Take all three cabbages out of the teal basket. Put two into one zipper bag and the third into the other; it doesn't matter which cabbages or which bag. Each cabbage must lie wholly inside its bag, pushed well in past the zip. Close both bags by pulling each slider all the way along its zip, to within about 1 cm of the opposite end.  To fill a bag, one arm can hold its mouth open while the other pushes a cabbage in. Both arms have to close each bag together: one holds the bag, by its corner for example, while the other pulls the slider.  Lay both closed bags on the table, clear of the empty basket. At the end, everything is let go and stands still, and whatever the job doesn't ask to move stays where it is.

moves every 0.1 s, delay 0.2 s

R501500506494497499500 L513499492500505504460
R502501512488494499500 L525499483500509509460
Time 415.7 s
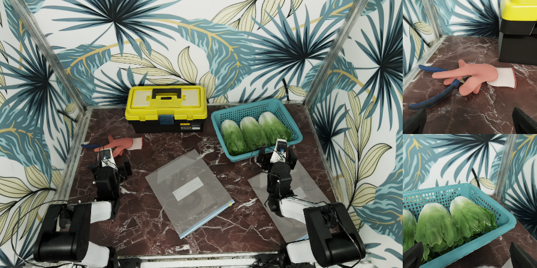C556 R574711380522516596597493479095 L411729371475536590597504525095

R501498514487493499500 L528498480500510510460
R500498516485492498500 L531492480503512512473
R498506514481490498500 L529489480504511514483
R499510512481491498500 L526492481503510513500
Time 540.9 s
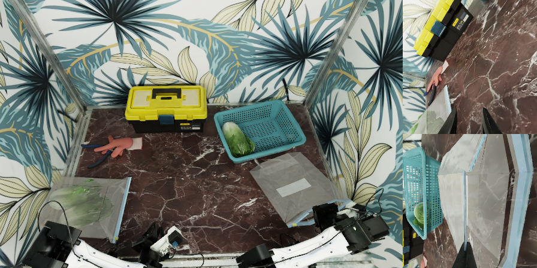C556 R594706321496575566531564430001 L465718304507540592562570465027

R485448503484517500500
R484465501490513500500
R483478500496509500500
R480486500501505500500
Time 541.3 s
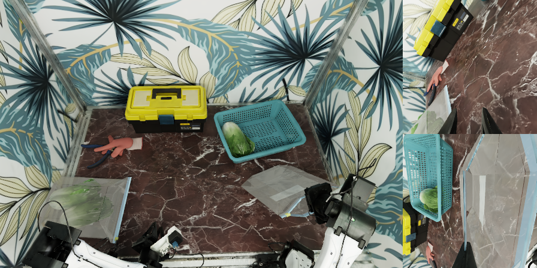C556 R581688324493582556533555423001 L465718304507540592562570465027

R476484503505500499500
R474479506509498499500
R475477509511498500500
R475483505510497499500
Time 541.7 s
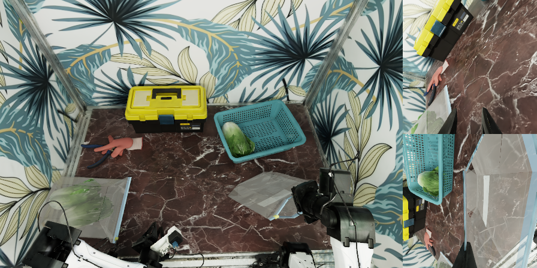C556 R570686321485584553538554425001 L465718304507540592562570465027

R475488501508495498500
R484490502507498498500
R486495499506499497500
R484500495504497496500
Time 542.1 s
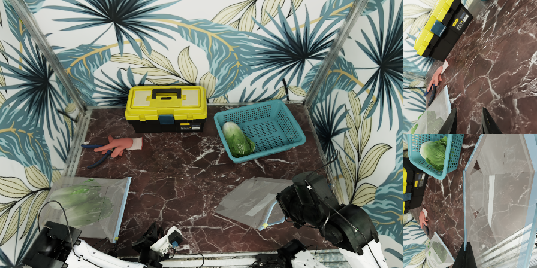C556 R556685317473582550553556436001 L465718304507540592562570465027

R483502494503495496500
R482506494502495496500
R480508493502494495500
R479507494502493496500
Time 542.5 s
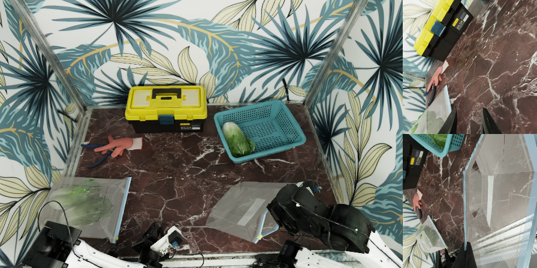C556 R549686311469583545561554443001 L465718304507540592562570465027

R477512500503496498500
R474518505505498500500
R473516507506498501500
R470516514508501505500
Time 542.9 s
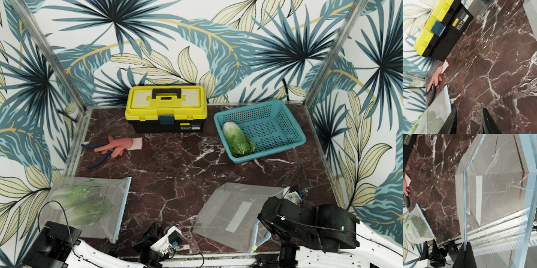C556 R543691306467586539570550449001 L465718304507540592562570465027

R469517522510504508500
R467523525511504509500
R472512523510504509500
R470509524511503511500
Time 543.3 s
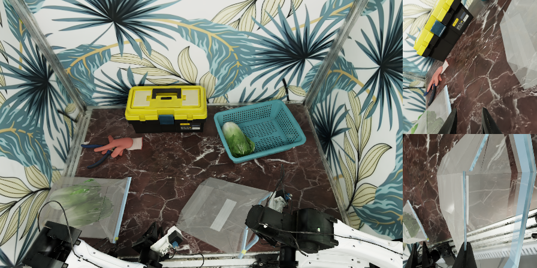C556 R536703307467586538573549452001 L465718304507540592562570465027

R467510526512503511500
R466520528512503510500
R472511525511503509500
R470508529511504510500
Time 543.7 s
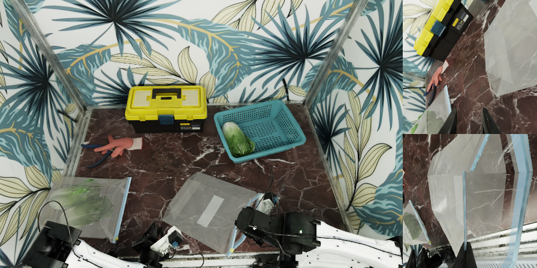C556 R528712309462583540570555453001 L465718304507540592562570465027

R467507531512505510500
R466513533511505509500
R465515535511505508500
R464511539511506509500
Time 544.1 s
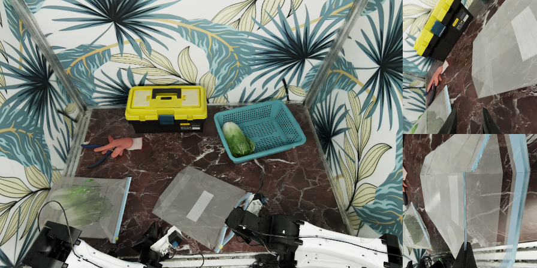C556 R521721313459580543567559454001 L465718304507540592562570465027

R466505538511506510500
R465504539511506510500
R465506539511506510500
R468507537511506508500
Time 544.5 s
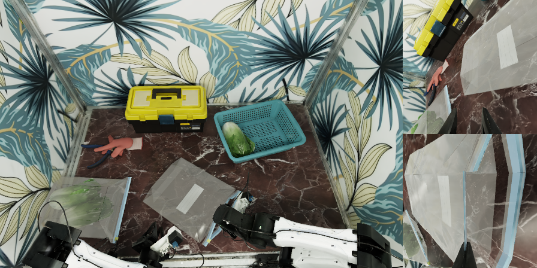C556 R514729319460579546564560453001 L465718304507540592562570465027

R468508538511506508500
R469506538511507509500
R471505539511507508500
R477496533510506508500
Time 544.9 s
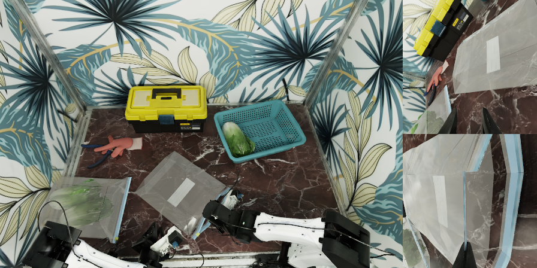C556 R505738326459577549561563452001 L465718304507540592562570465027

R478491531510506508500
R478488531511506508500
R479492530510506506500
R484494528509506505500
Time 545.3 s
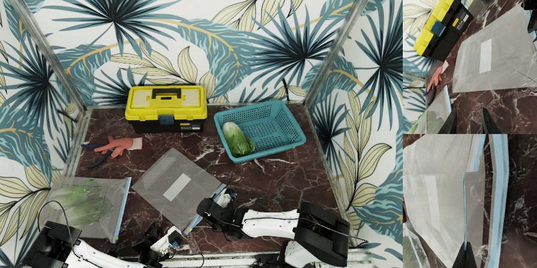C556 R500742330458575551558565452001 L465718304507540592562570465027

R486492526509506505500
R488490525509505505500
R488491525508505504500
R489491525508505504500
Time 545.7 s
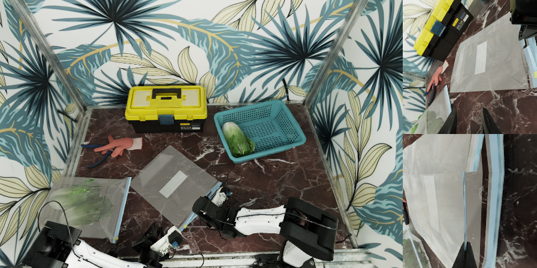C556 R496745333457573553556568452001 L465718304507540592562570465027

R489492524508505504500
R491492521508505503500
R493491520507505503528
R494489519507505503528
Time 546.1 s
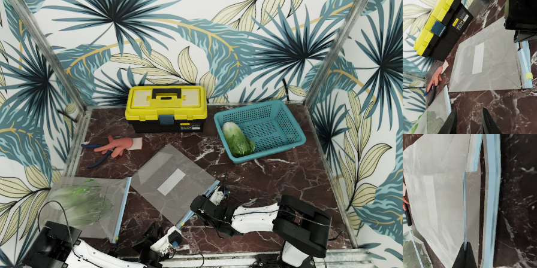C556 R494746335457572554555569452001 L465718304507540592562570465027

R495488518507504503519
R496489518507504502500
R497490517507504502500
R497491515506504501500
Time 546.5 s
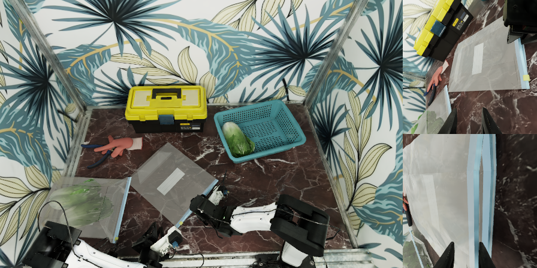C556 R494745336456571555554570452027 L465718304507540592562570465027

R498494510504503501500
R500497505
R501499502
hold
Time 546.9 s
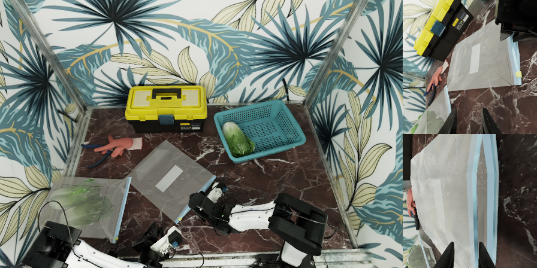C556 R492743340457567560551573454027 L465718304507540592562570465027

R501502499
R501502498
R501502498
R501502499
R501502499
R501502498
R501501499
R501502499
R500502499
R500501499
R501501499
R501501499
R501502499
R500501499
R500501499
R500501499
R500501499
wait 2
R507489492
R514478485
R521468495502496498540
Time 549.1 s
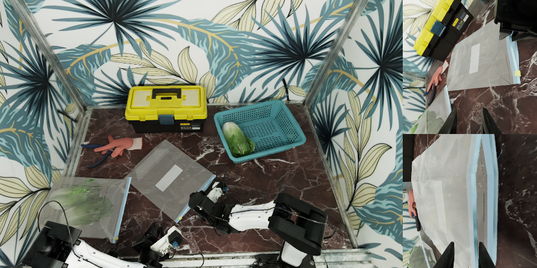C556 R493743340458568560551573454027 L465718304507540592562570465027

R522462508504492496540
R516475511504491494540
R517483518503489491528
R514482521504485490518
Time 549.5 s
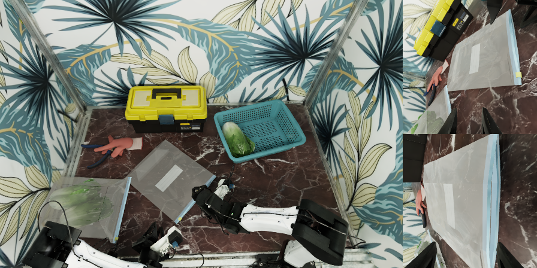C556 R500733341457567561553573457076 L465718304507540592562570465027

R513474529506483491505
R511466533508481492500
R509465532508479492500
R509467531508479491500
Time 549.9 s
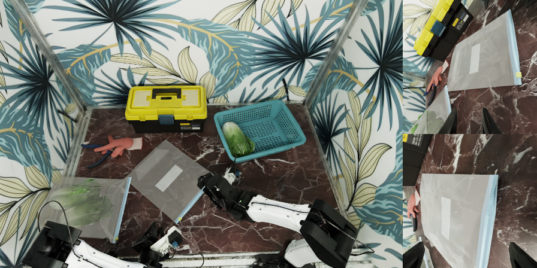C556 R507731351459571558565567464093 L465718304507540592562570465027

R511469530508478491500 L505503504
R511472530508478490500 L511506508500501501500
R512476529507478490500 L516508511
R512483530506479490500 L519509513501503501500
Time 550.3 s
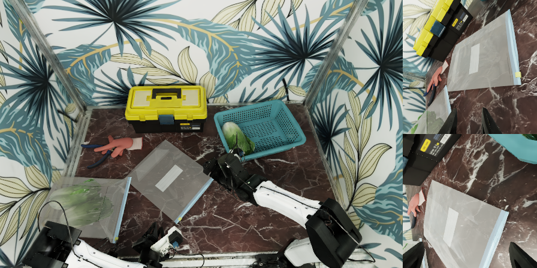C556 R513722363456570556575563479093 L466718304506541591562570465027

R514487530506479490500 L522508513502504501500
R514489530506480490500 L524507512503505501500
R515491530506482492500 L525505513503504500500
R516492532506483493500 L525505513503504500500
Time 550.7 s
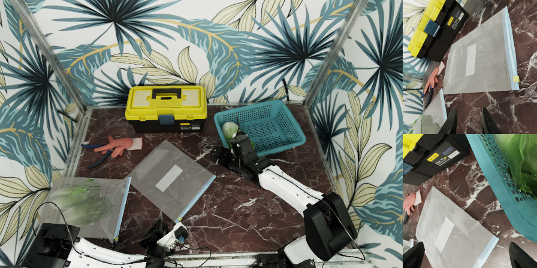C556 R519719374456573552583556493093 L469722308506542590560571463027

R521497533506485493500 L525506514503504500500
R513497523504487495500 L519504510503503500500
R510496522505487496500 L519504510503503500500
R511496525506486496500 L520504511503503500500
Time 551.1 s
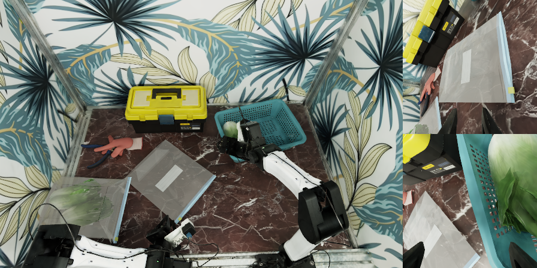C556 R528720385456575550587549503093 L475724311508543590558572461027

R515498532506486496500 L520506513503502500500
R514498527505489497500 L517505510
R513498526505489497500 L519505510
R513498526506487496500 L519506511501502498500
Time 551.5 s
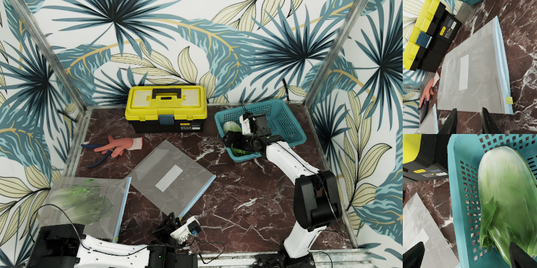C556 R534722394456576548589544512093 L478726314508542590555574461027

R516499533506487496500 L520508513501502499500
R514499526505489497500 L517506510
R514500525505489497500 L519507510
R514500526505488496500 L520507510500502498500
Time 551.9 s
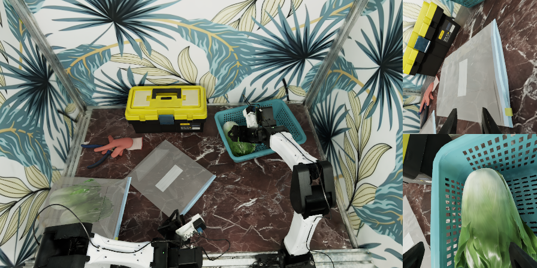C556 R539724402456576547589540520093 L482728317509541591553575461027

R517500533506487496500 L522509512499502498500
R515500526504489497500 L520507510499502498500
R506499511503492499500 L525506512499503497500
R496497501501493500500 L530507515500504496500
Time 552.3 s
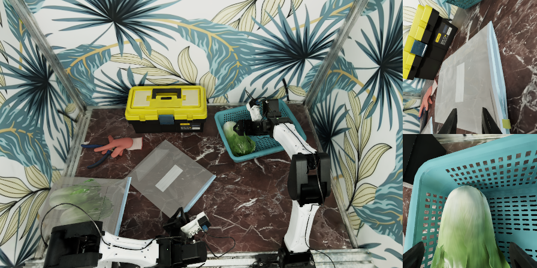C556 R547726414456577546590534529093 L485731320508541591550577460027

R492494499501495502500 L535508519500504496500
R492493500502496502500 L539507520500504495500
R492492502502497502500 L539504519500504494500
R492492502502497502500 L537504518500505494500
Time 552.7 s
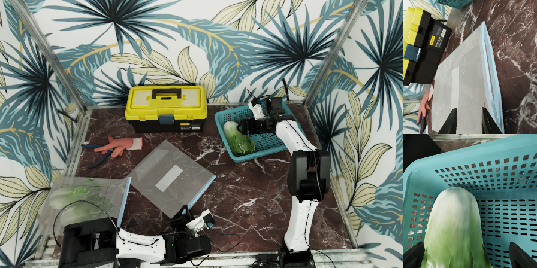C556 R548727413456578544589533531093 L489736324508542590546579459027

R493493502502497502500 L532506518500504494500
R494495502502498502500 L528507518500503494500
R496497501 L525505516501503494500
R497499501 L521501513501502493500
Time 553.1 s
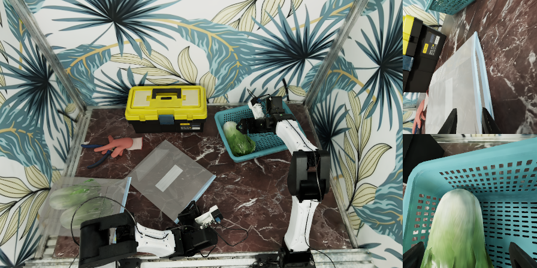C556 R547725414454577544588534533093 L496740330510543590544579457027

R498499501 L518500511501502493500
R499499501 L516500511501501492500
L514502511501501493500
L513502511501501493500
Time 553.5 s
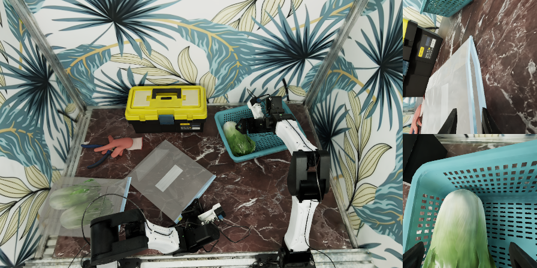C556 R546725413453576544587534534093 L498743333511543589544579457027

L513502510501501493500
L512502510501501493500
L511500508501501493500
L511498507501501494500
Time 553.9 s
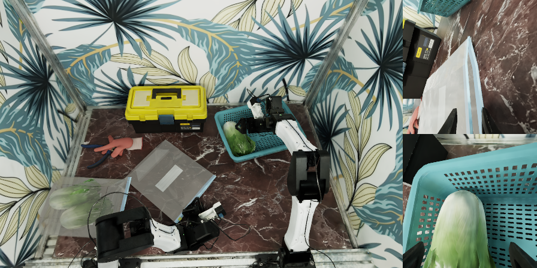C556 R546725414453576545587534534093 L499745334511543590544579457027

L510497505501501494500
L509497505500501494500
L509498505500501494500
L508498505500501495500
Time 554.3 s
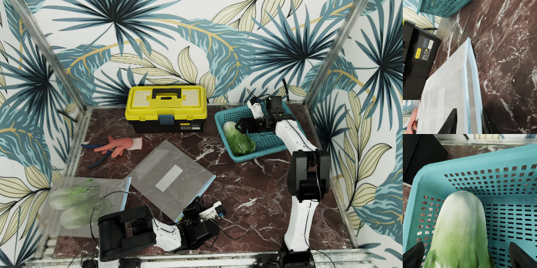C556 R546725414453576545587534534093 L499745335512543590544578457027

L508498504501500495500
L507497502501500496500
L505497502501500497500
L503497501
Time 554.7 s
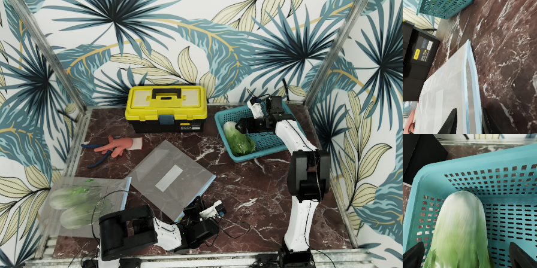C556 R546725414453576545587534534093 L500745336513543590546577457027

L502498500
hold
hold
hold
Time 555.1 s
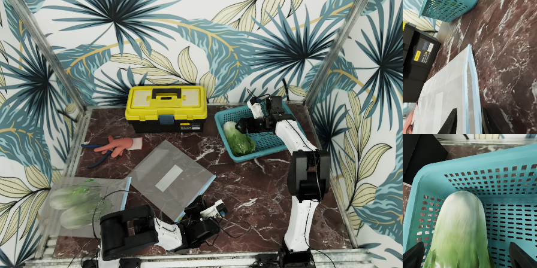C556 R546725414453576545587534534093 L502744336514542590548576457027

hold
hold
hold
hold
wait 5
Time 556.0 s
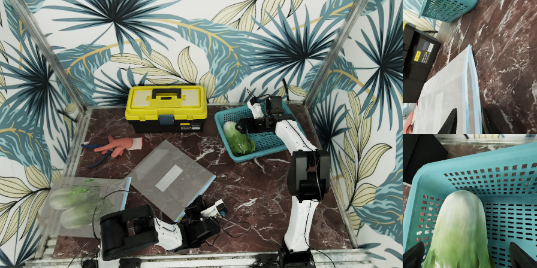C556 R546725414453576545587534534093 L501745336514542590548577457027

L499500507500497500500
L499500513500494500500
L500500513500494499500
L496503513500494500500
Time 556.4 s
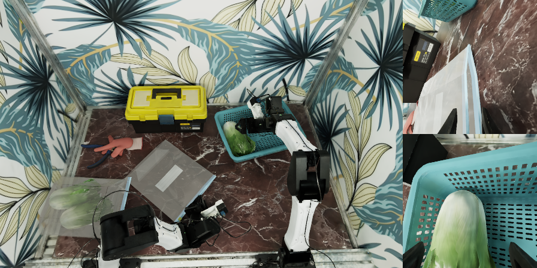C556 R546725414453576545587534534093 L502744337513542590548576457027

L492506510500495501500
L493505508500496501500
L493504507501497500500
L494503507
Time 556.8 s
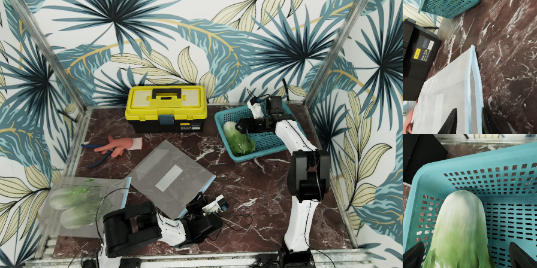C556 R546725414453576545587534534093 L501746340509543590550576459027

L494504506
L492504506
L491505506
L491505505
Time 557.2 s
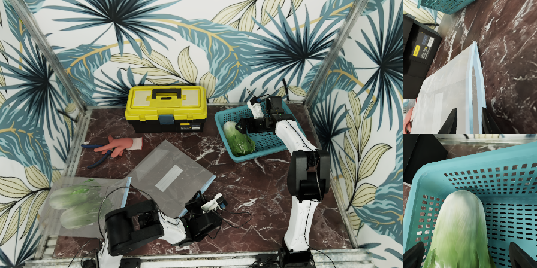C556 R546725414453576545587534534093 L500746342508542590551576460027

L493505503500500501472
L496504501500501501472
L497503499499501501490
L497504499
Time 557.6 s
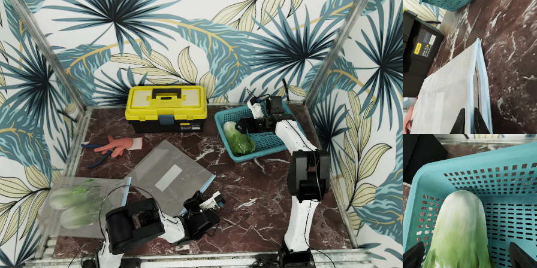C556 R546725414453576545587534534093 L499747344507541591551576461001

L497504499
L497504499
L498502500
hold
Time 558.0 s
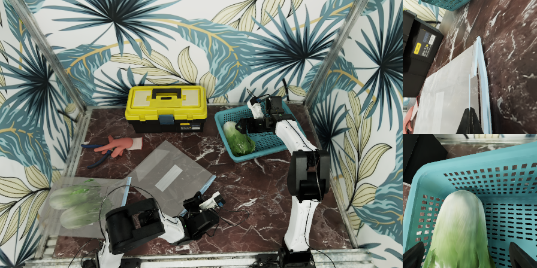C556 R546725414453576545588534534093 L498747343507542591551577461001

hold
hold
hold
hold
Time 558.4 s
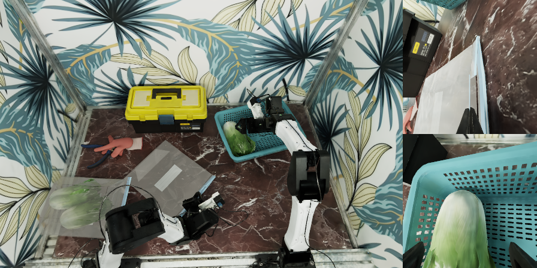C556 R546725414453576545588534534093 L498748343507542590550577460001

hold
R494509502 L500485500500501499505
R488518504500502500500 L499471500499502498500
R485525504 L498458499499503498500
R483529505 L498450500499503497500
R486529505 L497453499498503499500
R490531504 L496458498497503501500
